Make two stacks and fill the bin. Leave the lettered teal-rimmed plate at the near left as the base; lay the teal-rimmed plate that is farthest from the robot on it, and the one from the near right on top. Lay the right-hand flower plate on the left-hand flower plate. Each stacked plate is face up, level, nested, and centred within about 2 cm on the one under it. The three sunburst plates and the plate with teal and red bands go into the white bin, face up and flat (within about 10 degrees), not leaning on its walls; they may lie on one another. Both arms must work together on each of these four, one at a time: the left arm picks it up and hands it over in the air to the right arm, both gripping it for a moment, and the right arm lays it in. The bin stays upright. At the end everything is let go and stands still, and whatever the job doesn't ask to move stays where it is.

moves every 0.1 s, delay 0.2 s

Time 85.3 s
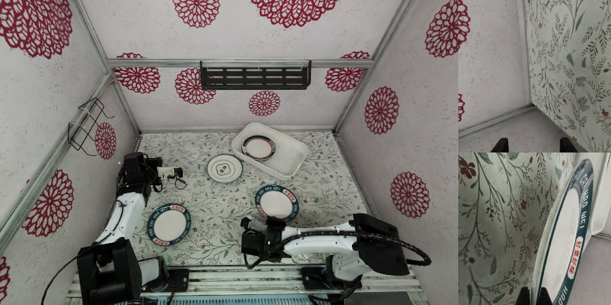C551 R538696330512560579512420559004 L430677378505551586498586449037

R396481497504446499496
R389485494503444503496
R386487493503443505496
R383489492502442506496
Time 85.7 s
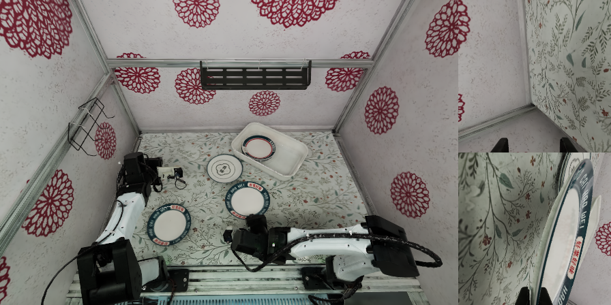C551 R514692329477561576476421556004 L430677378505551586498586449037

R381484491502441508496
R378475488501440512496
R387473485501445514496
R398476483501449514496
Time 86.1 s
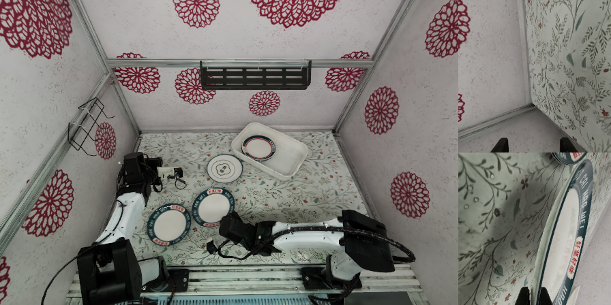C551 R487698328448567553447426541004 L430677378505551586498586449037

R422486483501460513496
R441494485501470512496
R460494487501480511496
R468490491501487512496
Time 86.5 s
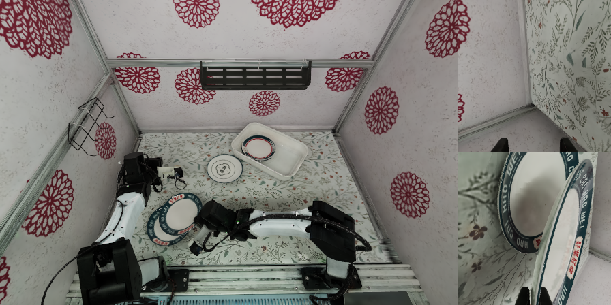C551 R467699326431566528437425521004 L430677378505551586498586449037

R472481495501491513496
R473476497501493514496
R474476498501494513496
R475477498501495513496
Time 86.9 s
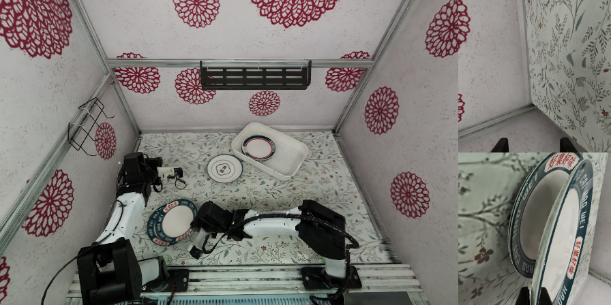C551 R465703324430567523435426517004 L430677378505551586498586449037

R476477499501495513496
R476478499501495512496
R479479499501496511496
R484483499501497509496
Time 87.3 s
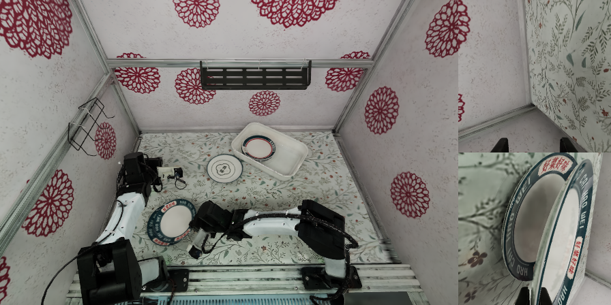C551 R463701324427565521437424516004 L430677378505551586498586449037

R490488500501499507496
R495493500501499504496
R498497500
hold
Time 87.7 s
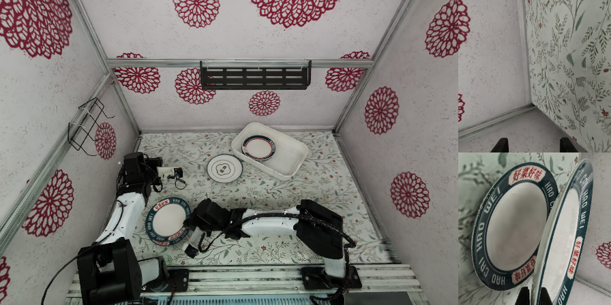C551 R459697324422559520443419514004 L430677378505551586498586449037

hold
R501502500
R501502501
R501502500
R501502500
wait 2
R501502500
R501502500
R500506501
R499510501
R496522502
R493531504
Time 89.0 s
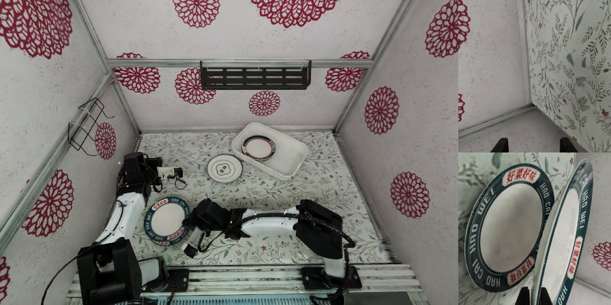C551 R458698324422559519443419514004 L430677378505551586498586449037

R493535504
R495534503
R497522502
R499512501
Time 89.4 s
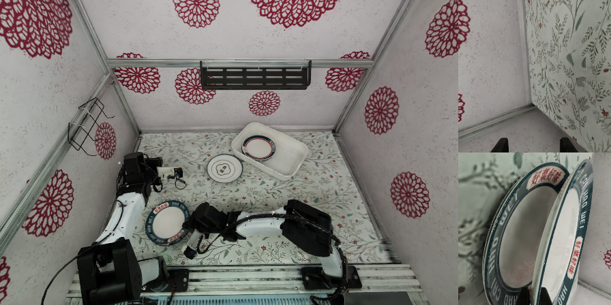C551 R456709325423561519441420514004 L430677378505551586498586449037

R500504501501501502514
R501503500
R503506499500501500507
R505509499
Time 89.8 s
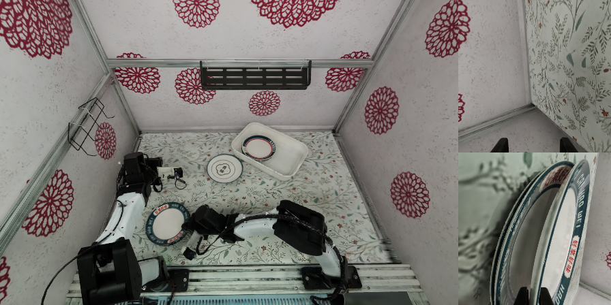C551 R455710325420557520444418513017 L430677378505551586498586449037

R506510498
R507512498499501497500
R507511498499501496500
R505509499499501497500
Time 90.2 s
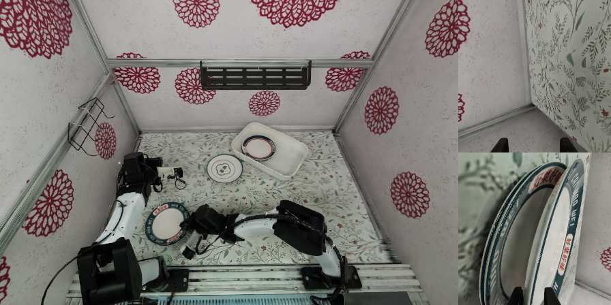C551 R455710325420556520445417513014 L430677378505551586498586449037

R503506499
R503506499
R502505499
R502504499
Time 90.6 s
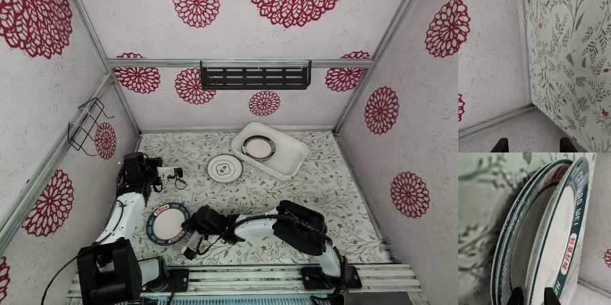C551 R455711326421557521444418513014 L430677378505551586498586449037

R501502499
hold
hold
hold
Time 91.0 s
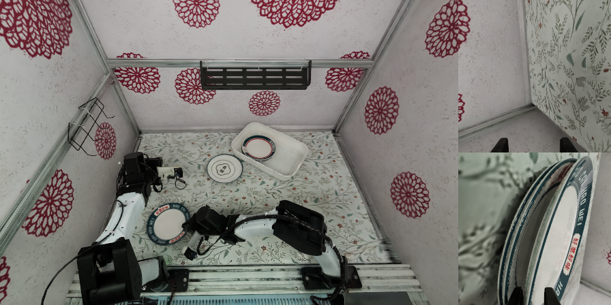C551 R456712325422558521443419514014 L430677378505551586498586449037

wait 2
R504496499
R507493498
R516486496
R523476494
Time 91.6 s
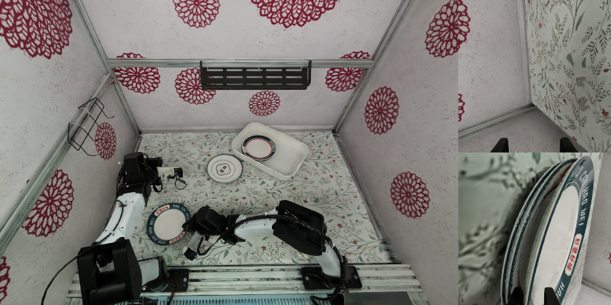C551 R457713325422559521443419515014 L430677378505551586498586449037

R526472493
R521468493
R522456494
R529448493
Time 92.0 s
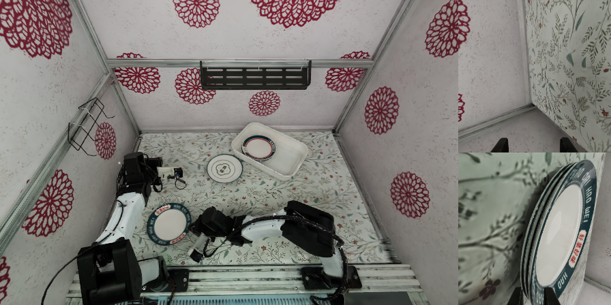C551 R463709323423560521442420515013 L430677378505551586498586449037

R531445493
R529446493
R520466494
R515485495499498497500
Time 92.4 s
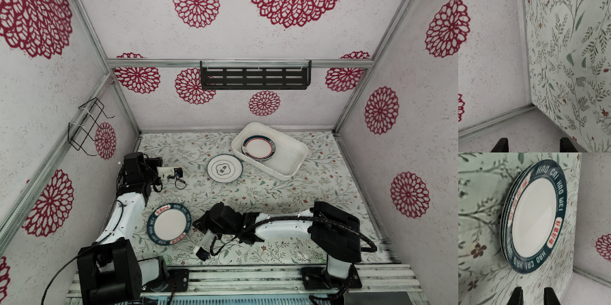C551 R470692322420556522445417514013 L430677378505551586498586449037

R510499496498498496500
R508500497499498497500
R505495498
R504493498
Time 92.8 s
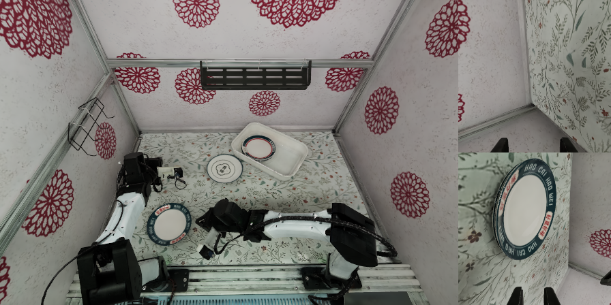C551 R473690321422559522443419515013 L430677378505551586498586449037

R503492498
R503492498
R502492498
R502492499
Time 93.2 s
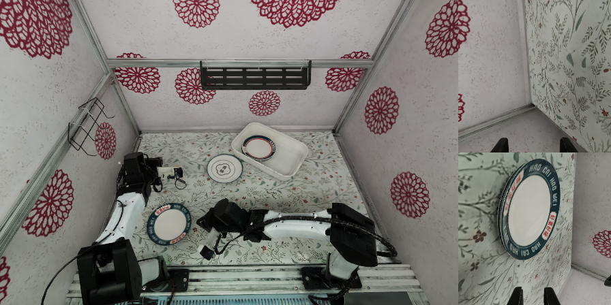C551 R473691321423560521442420515013 L430677378505551586498586449037

R501495499
hold
hold
hold
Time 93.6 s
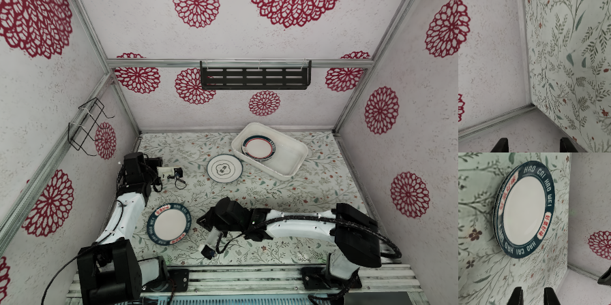C551 R474688321421558520443419514013 L430677378505551586498586449037

hold
hold
hold
hold
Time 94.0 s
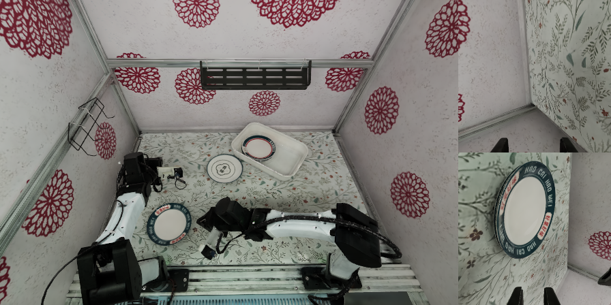C551 R474688321422559520443419514013 L430677378505551586498586449037

hold
hold
hold
hold
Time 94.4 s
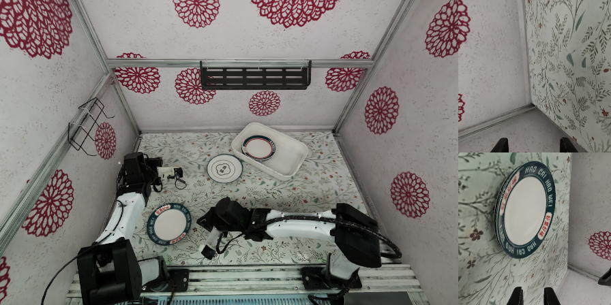C551 R474688321422559520443419514013 L430677378505551586498586449037

hold
hold
hold
hold
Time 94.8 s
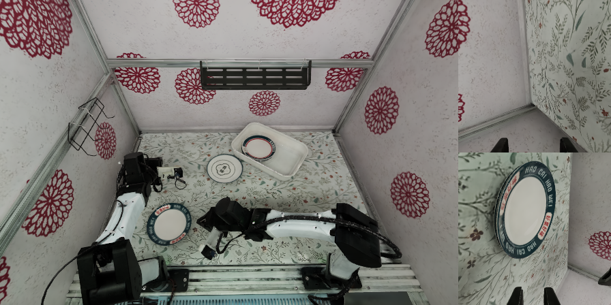C551 R474688321422559520443419514013 L430677378505551586498586449037

done
